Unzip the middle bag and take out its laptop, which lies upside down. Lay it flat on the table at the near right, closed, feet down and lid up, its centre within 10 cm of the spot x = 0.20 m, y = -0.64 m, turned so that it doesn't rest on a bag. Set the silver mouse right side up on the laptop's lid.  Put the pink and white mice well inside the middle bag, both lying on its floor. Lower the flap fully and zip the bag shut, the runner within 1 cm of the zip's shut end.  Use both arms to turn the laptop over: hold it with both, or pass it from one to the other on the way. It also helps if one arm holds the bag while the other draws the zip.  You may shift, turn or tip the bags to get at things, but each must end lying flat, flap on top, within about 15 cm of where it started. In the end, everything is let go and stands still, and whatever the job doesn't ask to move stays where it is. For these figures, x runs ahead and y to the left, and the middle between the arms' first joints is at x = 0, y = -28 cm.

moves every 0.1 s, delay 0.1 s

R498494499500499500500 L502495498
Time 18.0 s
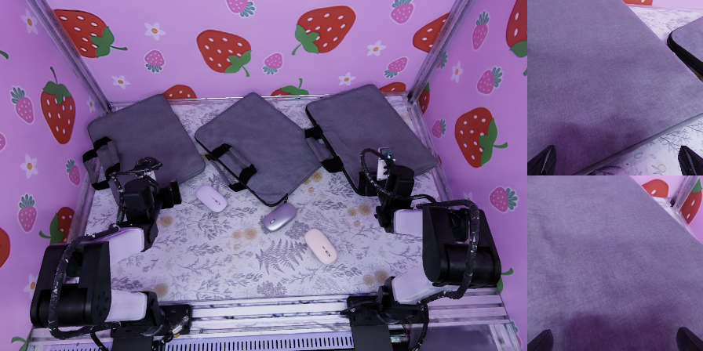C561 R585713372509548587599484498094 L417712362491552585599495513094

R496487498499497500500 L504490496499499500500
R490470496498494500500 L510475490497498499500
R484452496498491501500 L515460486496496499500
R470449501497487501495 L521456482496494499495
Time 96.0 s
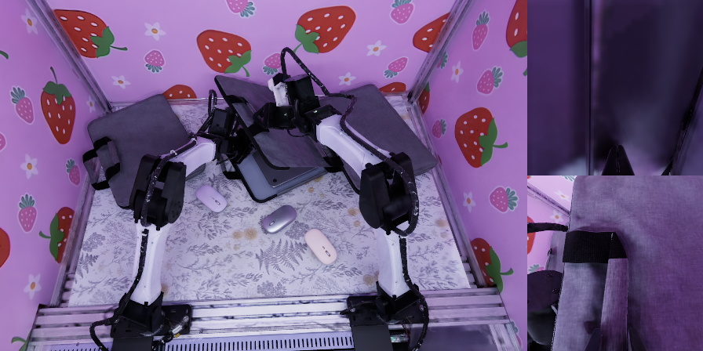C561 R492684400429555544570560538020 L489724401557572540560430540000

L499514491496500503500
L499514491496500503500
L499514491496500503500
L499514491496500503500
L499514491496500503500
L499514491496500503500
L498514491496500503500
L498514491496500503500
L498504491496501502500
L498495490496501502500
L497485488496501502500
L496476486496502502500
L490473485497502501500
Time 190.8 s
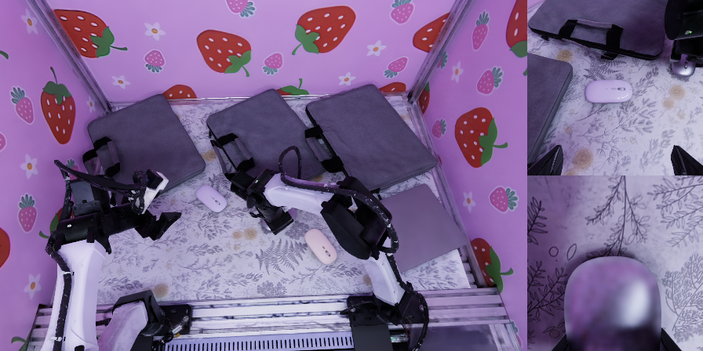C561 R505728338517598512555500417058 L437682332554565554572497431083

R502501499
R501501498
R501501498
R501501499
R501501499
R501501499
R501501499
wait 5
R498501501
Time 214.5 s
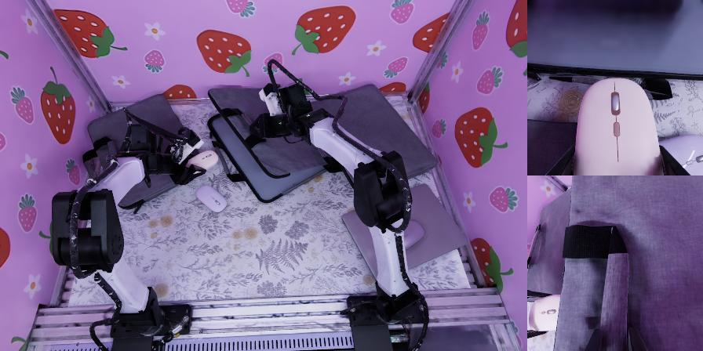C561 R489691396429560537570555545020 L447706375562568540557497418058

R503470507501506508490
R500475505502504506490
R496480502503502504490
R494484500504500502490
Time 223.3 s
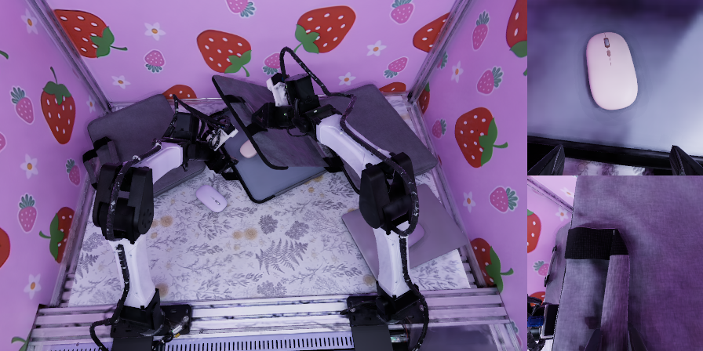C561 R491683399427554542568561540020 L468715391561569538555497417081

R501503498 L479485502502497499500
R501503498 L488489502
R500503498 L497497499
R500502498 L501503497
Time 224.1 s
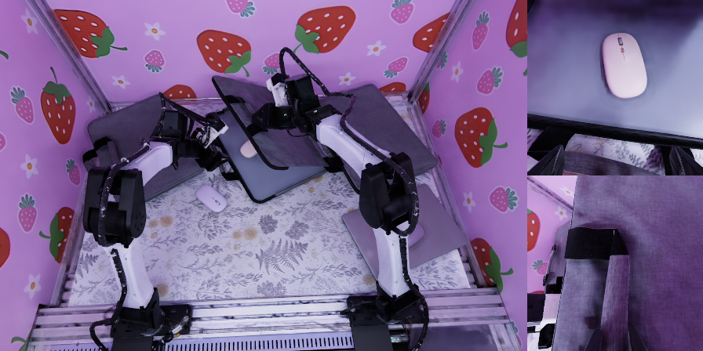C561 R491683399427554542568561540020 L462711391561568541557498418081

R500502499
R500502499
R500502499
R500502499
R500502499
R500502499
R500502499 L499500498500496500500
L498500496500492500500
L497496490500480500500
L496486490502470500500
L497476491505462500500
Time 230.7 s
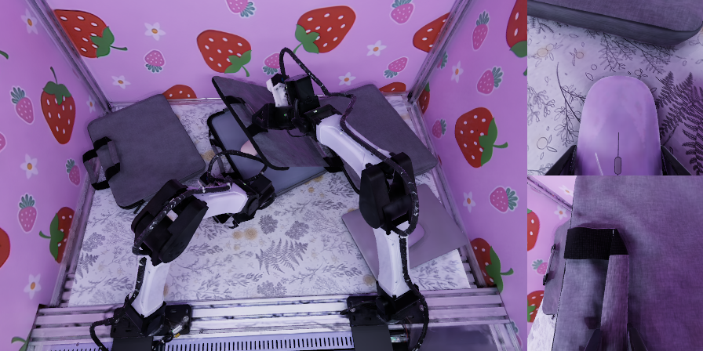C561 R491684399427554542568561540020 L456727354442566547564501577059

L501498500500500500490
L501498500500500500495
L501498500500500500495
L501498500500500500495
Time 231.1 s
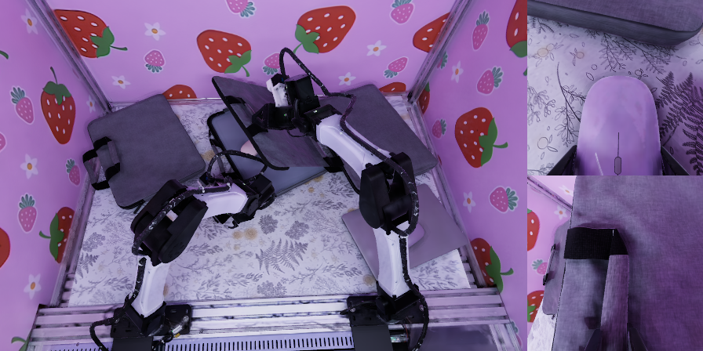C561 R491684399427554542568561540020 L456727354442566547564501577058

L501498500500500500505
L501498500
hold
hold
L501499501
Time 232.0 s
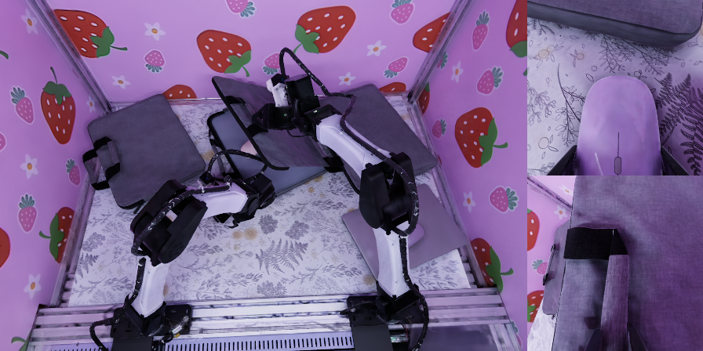C561 R491684399427554542568561540020 L457726354442566547564501577058

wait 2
L500494500500502500500
L500488500500503500500
L500471500500508500500
L499459499500512500500
L498459499499520502500
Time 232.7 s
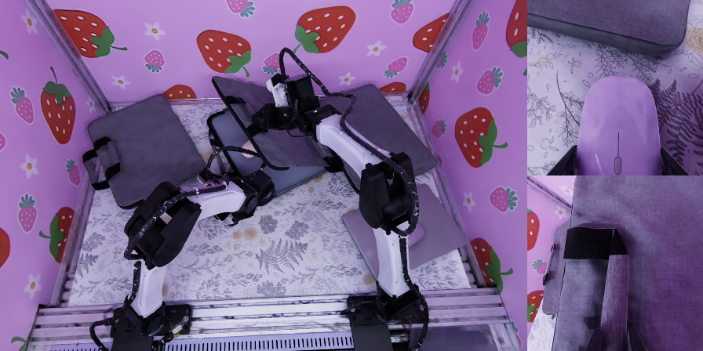C561 R491684399427554542568561540020 L457721355445566550566498575058

L498467499498527503500
L499482501497530504500
L502492505497530503500
L505496511499529502500
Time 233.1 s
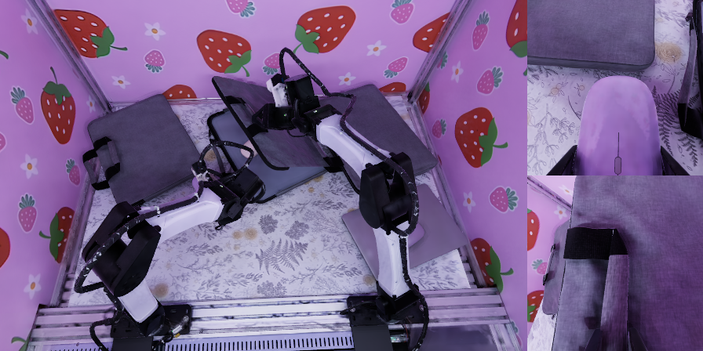C561 R491684399427554542568561540020 L455708353457567561582500558058

L508497512500529501500
L510497512501529500500
L511496512502530499500
L511495513503532498500
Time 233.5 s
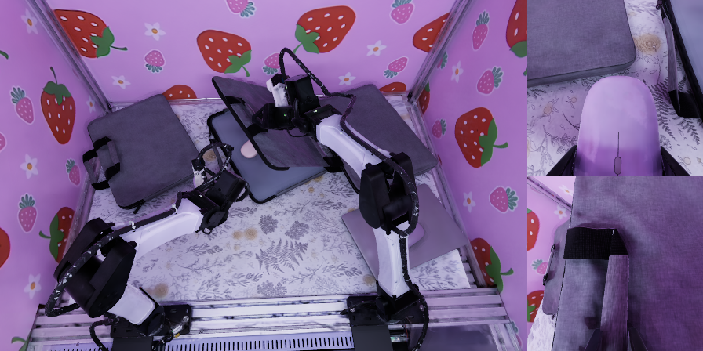C561 R491684399427555542568561540020 L454708353473569567594503535058

L512495513503534498500
L514494514504537497500
L516493514504539497500
L517493513505541497500
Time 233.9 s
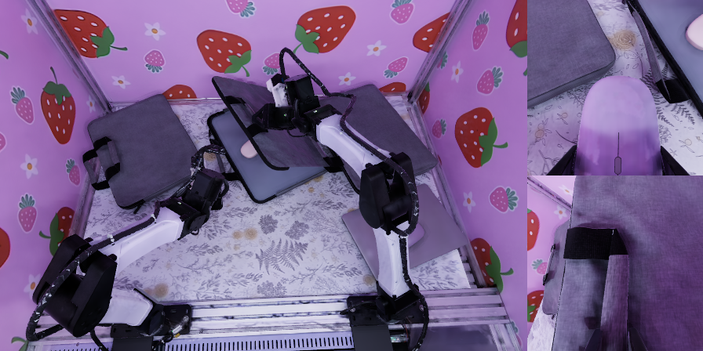C561 R491684399427555542568561540020 L452708355493571570600503507058

L518493512505543496500
L519492510505545496500
L520492509506546496500
L520491507507547495500
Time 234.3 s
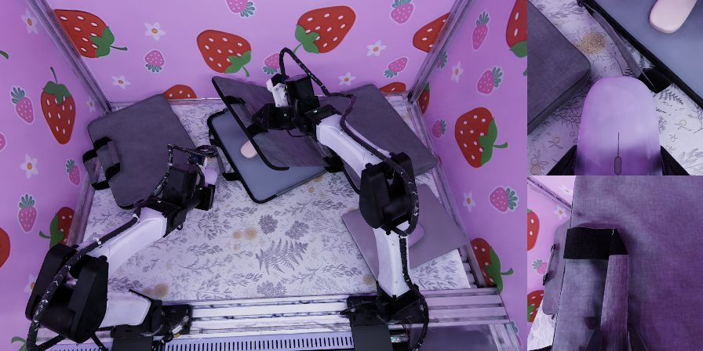C561 R491684399427555542569561540020 L451708357518573566596500473058

L521490507507547495500
L521490508506547495500
L520491507506547495500
L518493503505540495500
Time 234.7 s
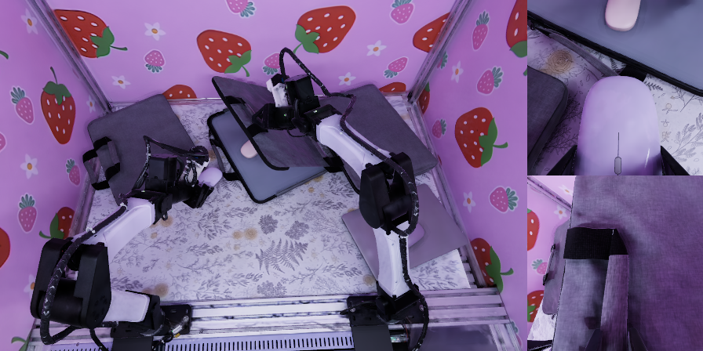C561 R491684399427555542569561540020 L452707359543572554579498439058

L516495499504534495500
L515497496503524495500
L512498497503516495500
L509499499503510495500
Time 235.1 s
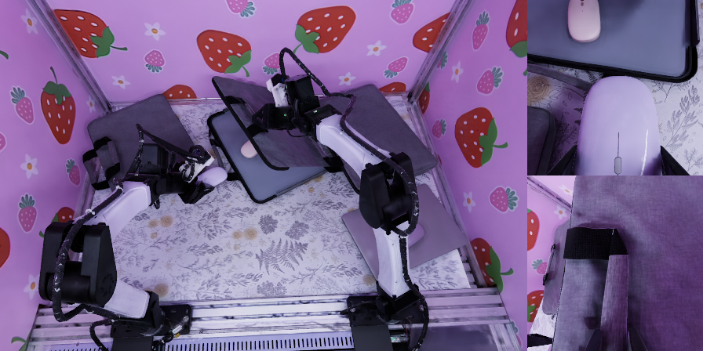C561 R491684399427555542569561540020 L454706360557571541560498420058

L508498502503506495500
L507498505503505495500
L506498505503504495500
L505498506503503496500
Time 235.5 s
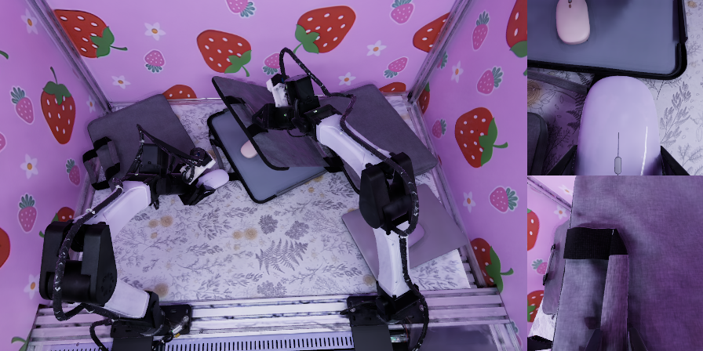C561 R491684399427555542569561540020 L455706359560571538556497417058

L504497506503502497500
L503496506503501498500
L502496504
L500498503
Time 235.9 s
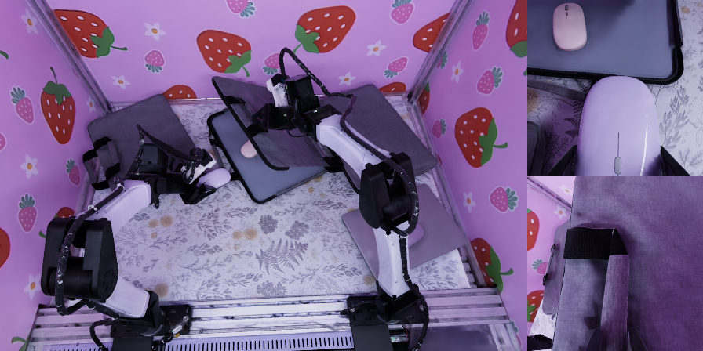C561 R491684399427555542569561540020 L457706360563568538554497416058

hold
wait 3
L505503502
L511506504
L523511509
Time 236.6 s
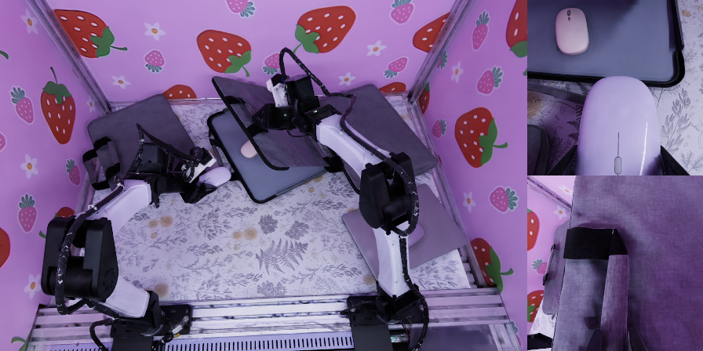C561 R491684399427555542569561540020 L457706361563567538554497416058

L533515513
L530513513
L530513516501497501500
L530512519502496501500
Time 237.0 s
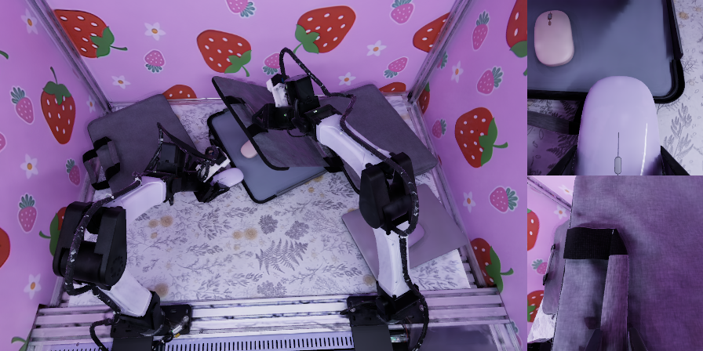C561 R491684399427555542569561540020 L467710363565568535551496414058

L528511519502495501500
L531513519502496501500
L532513520502496501500
L526510519502496501500
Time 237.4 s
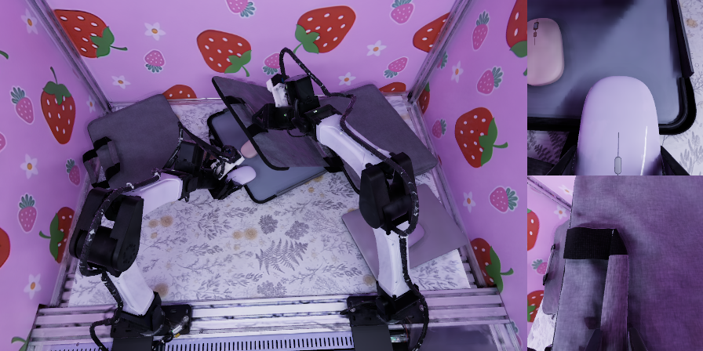C561 R491684399427555542569561540020 L476715368564568535551496414058

L527511520502495501500
L528511522501495501500
L533513526501496501500
L536514526501496501500
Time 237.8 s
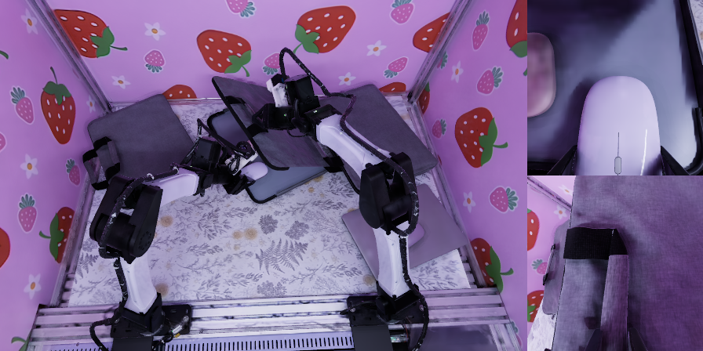C561 R491684399427555542569561540020 L485719374564568536552497415058

L530514521501496501500
L526511519501496501500
L521510517501496501500
L519510516501496501500
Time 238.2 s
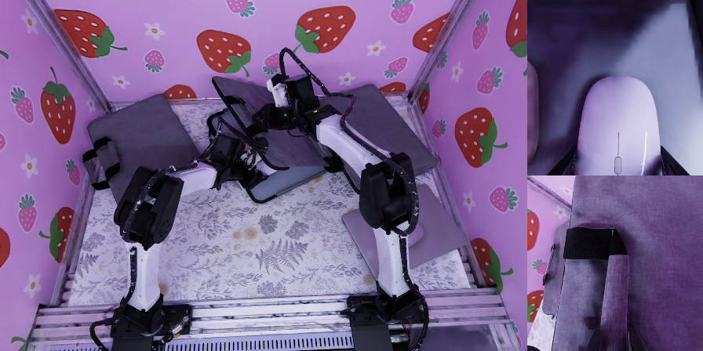C561 R491684399427555542569561540020 L495723381564568536552497415058

L515511511501497501500
L511510508500497501500
L508508503500497502500
R497499498 L506508500500498502500
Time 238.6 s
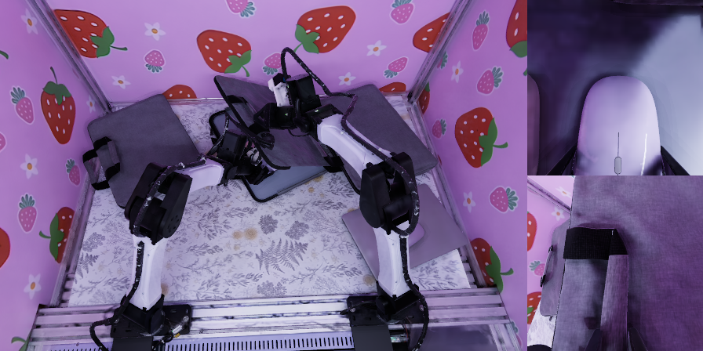C561 R492684400428555543569560539020 L499725385564567538553497415058

R495499497 L504508498499498502500
R496498497 L505507497
R496499497 L505507497
R496498497 L505507497499498502514
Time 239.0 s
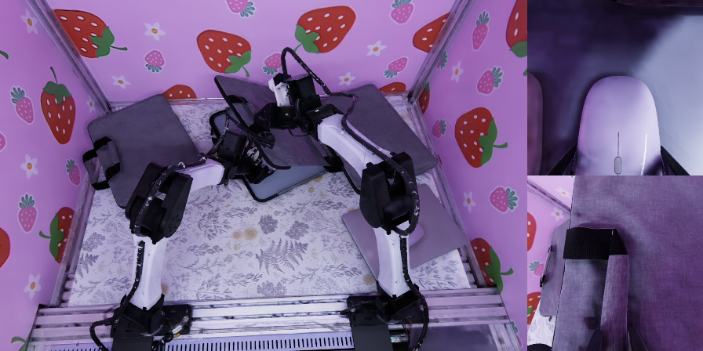C561 R493684400428555543570560539020 L499725385564567539554498416058

R496498498 L505507497499499502511
R496498498 L505506496499500502506
R496499498 L506506495
R496498498 L506506494
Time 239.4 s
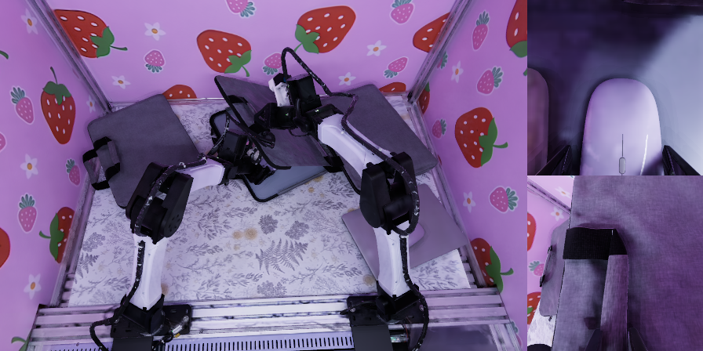C561 R493684400428555543570560539020 L499725386562567541556499417069

R496498498 L505505494
R495498498 L504505494499501501513
R495498498 L503504494499501501513
R495498499 L495500489499501501508
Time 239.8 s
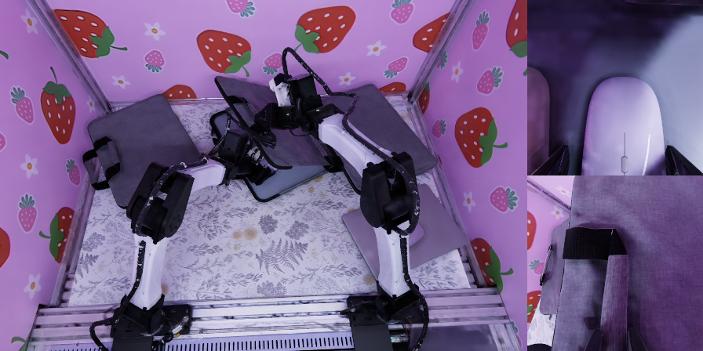C561 R493684400428555542569560539020 L499726386562567541556499417077

R494498499 L487495485
R494498499 L476490478
R494496499 L466482473
R496496500 L456473475
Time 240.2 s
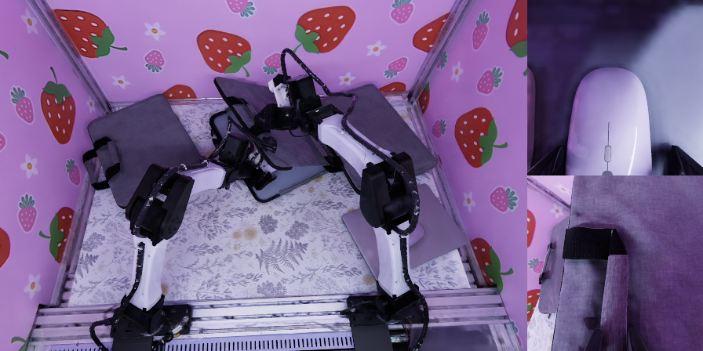C561 R492685399428556541569560540020 L499727382561569539555498416081

R501497503 L449467481
R508497506 L449462487502499497500
R509498507 L450462491504498497500
R508498506 L456466492504499497500
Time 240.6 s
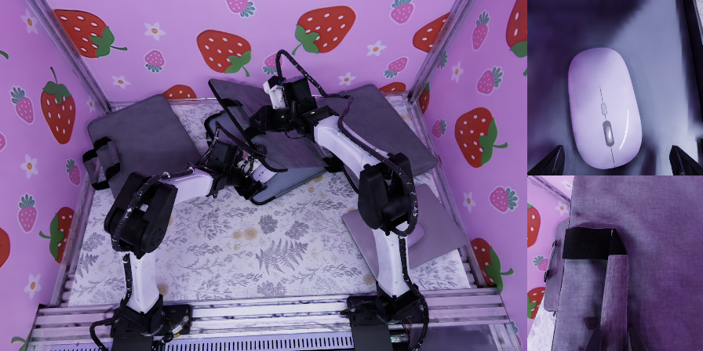C561 R489684397426555540568562540020 L490722372561571536554496416081

R507499505 L462469493504499497500
R507499505 L467471495504499497500
R506499505 L470475495504499497500
R505499504 L472478496503499497500
